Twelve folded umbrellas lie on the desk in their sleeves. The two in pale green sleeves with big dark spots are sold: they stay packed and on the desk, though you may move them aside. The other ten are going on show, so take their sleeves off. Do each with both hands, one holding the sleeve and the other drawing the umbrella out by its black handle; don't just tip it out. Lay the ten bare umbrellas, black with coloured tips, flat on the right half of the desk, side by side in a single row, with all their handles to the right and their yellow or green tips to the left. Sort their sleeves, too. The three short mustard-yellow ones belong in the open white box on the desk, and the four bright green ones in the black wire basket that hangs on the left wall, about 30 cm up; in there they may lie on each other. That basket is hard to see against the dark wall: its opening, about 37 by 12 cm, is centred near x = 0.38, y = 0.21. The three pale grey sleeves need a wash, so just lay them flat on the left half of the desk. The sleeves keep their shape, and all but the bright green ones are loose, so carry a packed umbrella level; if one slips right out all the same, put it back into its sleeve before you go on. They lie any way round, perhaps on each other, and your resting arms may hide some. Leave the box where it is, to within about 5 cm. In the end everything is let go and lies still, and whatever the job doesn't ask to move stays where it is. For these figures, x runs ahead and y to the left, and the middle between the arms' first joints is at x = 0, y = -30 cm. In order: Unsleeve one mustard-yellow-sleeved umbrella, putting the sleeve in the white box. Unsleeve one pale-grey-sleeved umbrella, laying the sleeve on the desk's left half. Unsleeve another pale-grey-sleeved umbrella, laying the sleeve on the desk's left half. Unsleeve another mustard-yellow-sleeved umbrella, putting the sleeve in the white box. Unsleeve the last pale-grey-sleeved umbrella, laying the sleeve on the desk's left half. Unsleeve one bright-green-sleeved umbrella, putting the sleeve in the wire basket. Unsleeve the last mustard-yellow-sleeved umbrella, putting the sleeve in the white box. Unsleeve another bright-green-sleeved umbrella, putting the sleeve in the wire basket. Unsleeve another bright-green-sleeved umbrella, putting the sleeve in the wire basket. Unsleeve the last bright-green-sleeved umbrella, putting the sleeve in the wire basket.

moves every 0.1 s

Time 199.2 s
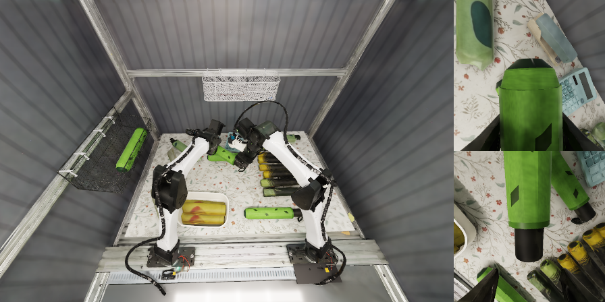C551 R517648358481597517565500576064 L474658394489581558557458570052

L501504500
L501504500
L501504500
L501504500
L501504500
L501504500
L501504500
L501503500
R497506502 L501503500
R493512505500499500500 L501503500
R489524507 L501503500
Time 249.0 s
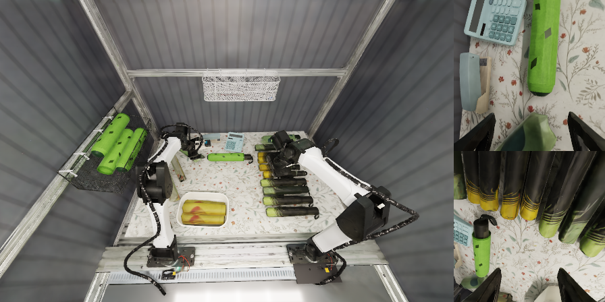C551 R553657353489596527524529408058 L461670393551579534508535407072

R491501512 L517517494494509496500
R492502511 L516516495494509496500
R492501512503501499500 L516515495494509496500
R493502511 L516515495494508496500
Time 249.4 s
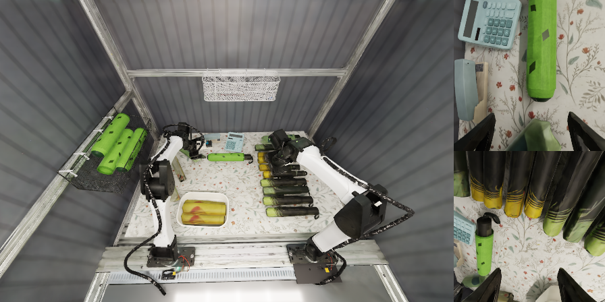C551 R551656354489595528525530408058 L463672394553579531503534406072

R494502510 L514514492494507496500
R495503509 L513512491494505496500
R496503508 L511511491494504496500
R496503507 L511510492495504496500
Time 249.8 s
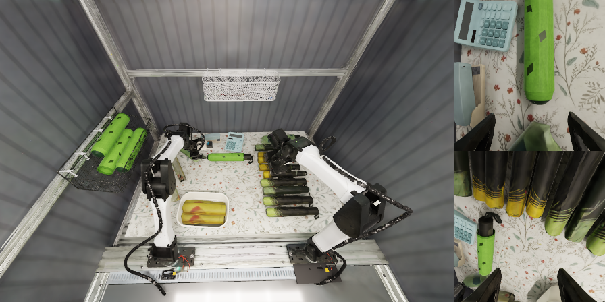C551 R551656355489595529525530408058 L464673394553580529501533406072

R496503507 L511510493495504495500
R496503507 L511510493495503495500
R497503506 L509509493495503496500
R498501505 L506505495497502498500
